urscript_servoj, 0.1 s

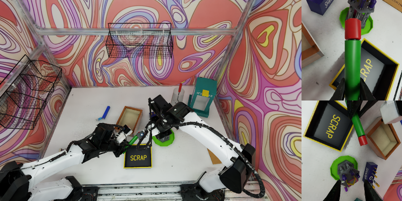R joints 42 83 82 -67 -5 -77, 230 -77 214, 21 32 -92, 83 44 34, 38. L joints -41 68 33 -11 18 4, 210 60 104, 30 -66 -69, -80 -57 19, 20. Camera -124 -49 874, 64 -2 -77, -3 -100 0
servoj([0.7345, 1.4454, 1.4291, -1.1678, -0.0930, -1.3434]) # right
rq_move(147) # right
servoj([-0.7113, 1.1850, 0.5676, -0.1853, 0.3115, 0.0681]) # left
rq_move(199) # left

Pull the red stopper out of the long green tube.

servoj([0.8230, 1.4018, 1.3757, -1.1071, -0.0391, -1.3938]) # right
rq_move(145) # right
servoj([-0.7579, 1.0571, 0.4938, -0.0922, 0.3862, 0.1129]) # left
rq_move(255) # left
